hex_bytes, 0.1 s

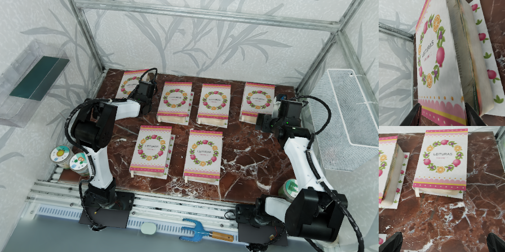R 350 730 493, 10 72 69, 99 0 -14, 93. L -244 820 683, -40 56 72, 69 71 -16, 45. Camera 918, 2 84 54, 100 -2 0

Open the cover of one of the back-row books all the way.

8008008008008008000017F883480A82A7F483E862
